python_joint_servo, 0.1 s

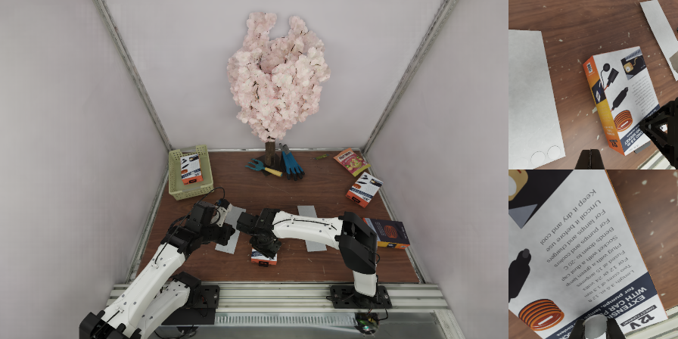R joints 67 112 87 -64 0 101, 146 35 69, -1 0 -100, -58 -82 0, 18. L joints -24 48 37 -42 20 -10, 194 159 147, 37 -53 -76, -41 -83 38, 2. Camera -120 59 887, 64 2 -77, 0 -100 -2
right.servo_j([1.162, 1.963, 1.510, -1.110, 0.000, 1.770])
right.gripper.move(0.018)
left.servo_j([-0.419, 0.843, 0.652, -0.738, 0.347, -0.182])
left.gripper.move(0.002)

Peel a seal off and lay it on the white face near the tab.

right.servo_j([1.162, 1.962, 1.483, -1.094, 0.002, 1.772])
right.gripper.move(0.015)
left.gripper.move(0.003)
